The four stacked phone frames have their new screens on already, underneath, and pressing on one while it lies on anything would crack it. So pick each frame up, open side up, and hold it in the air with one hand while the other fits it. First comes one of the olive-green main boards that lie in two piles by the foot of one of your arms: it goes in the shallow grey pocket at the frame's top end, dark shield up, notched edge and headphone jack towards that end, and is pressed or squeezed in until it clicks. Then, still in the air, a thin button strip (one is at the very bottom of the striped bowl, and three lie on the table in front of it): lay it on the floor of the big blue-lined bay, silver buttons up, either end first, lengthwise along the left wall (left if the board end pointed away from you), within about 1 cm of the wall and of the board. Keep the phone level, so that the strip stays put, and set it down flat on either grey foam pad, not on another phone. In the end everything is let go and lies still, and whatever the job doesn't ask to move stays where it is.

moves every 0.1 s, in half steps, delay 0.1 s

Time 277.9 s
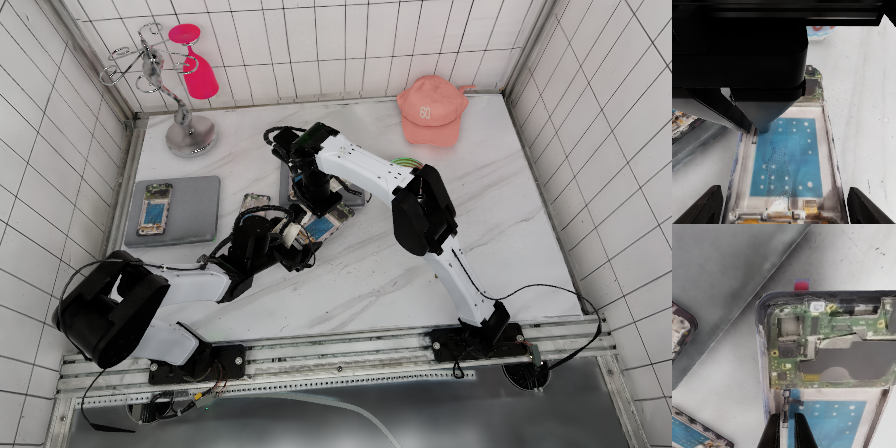C562 R488706366496600497569500428007 L483707354562550560570499428073

R533418506512496514500 L493500502500498500490
R561426508510494512500 L484500502500494500490
R565446509509492508500 L483500503
R561468502507486507500 L469502504499490501490
R555486488507480507500 L455510504496484502490
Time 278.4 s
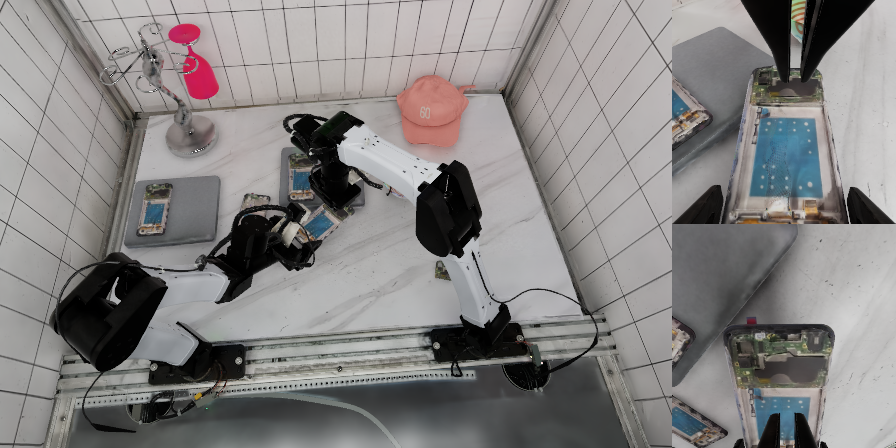C562 R500698366495600498569502428007 L482705355562549562571500429073

R556492476507478504500 L446514502496482502490
R556486476510476507500 L441520499494480503490
R556482484512474508500 L436522498493480502490
R562486484512474508500 L432520499493478502490
R538484495512480508500 L450520497493484502490
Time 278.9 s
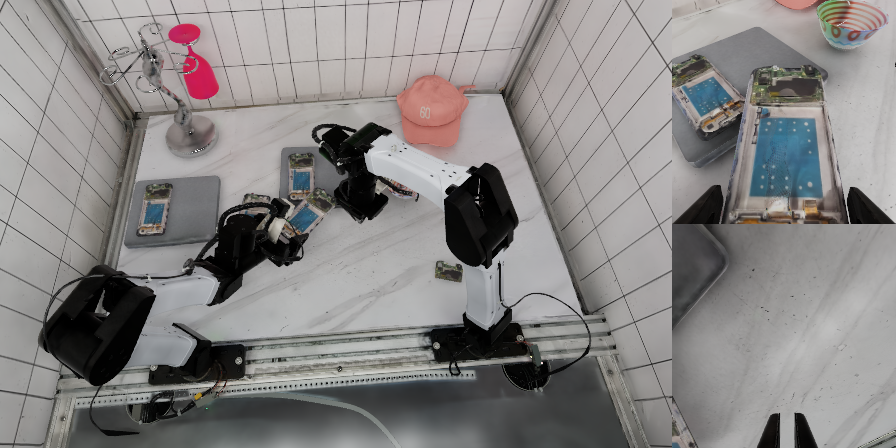C562 R514701358498600495577498436007 L473704357555548569578500438073

R538488492512478508500 L450522495494484503490
R544490489513476507500 L446524496493482502490
R562496478510476504500 L432524497493478502490
R544488492511482505500 L449520496493484502490
R541488494510480507500 L450520495493484502490
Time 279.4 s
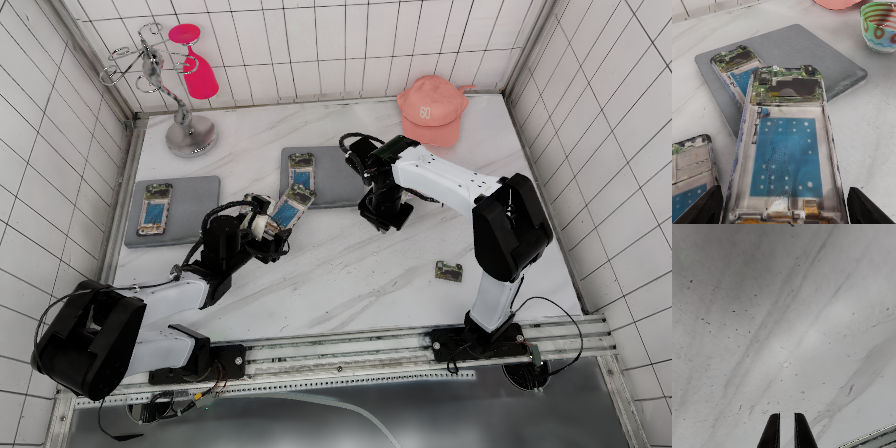C562 R527702352500600494583497445007 L463704360546547575586500448073

R545494490510478507500 L447522495493484502490
R564500478510474504500 L435524496493480502490
R545494487511480505500 L452524493493484502490
R542494490513478507500 L456524492493486502490
R546496491513476507500 L452522493494484500490
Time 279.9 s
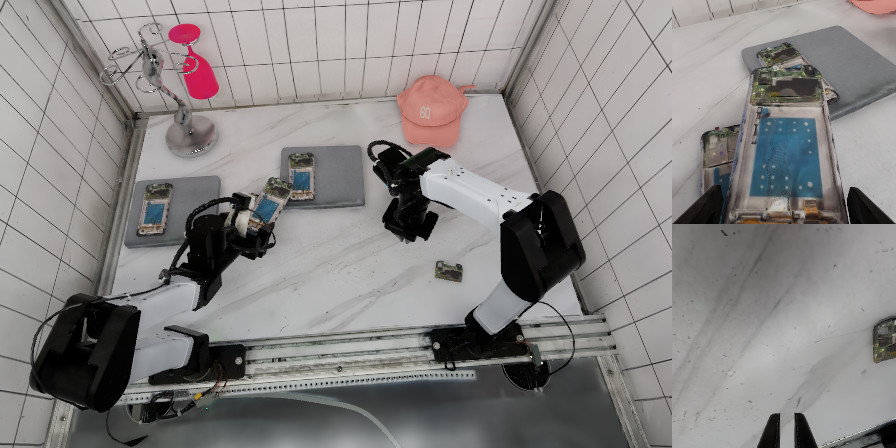C562 R539704347501600495589497454007 L452703362536547581591501459073

R564504481511474505500 L438522496493480499490
R545496490511480505500 L453522494493486499490
R528494499511480505500 L447520495493484499490
R519494504510482507500 L438520496493480499490
R514496502509486505500 L445520495493482499490
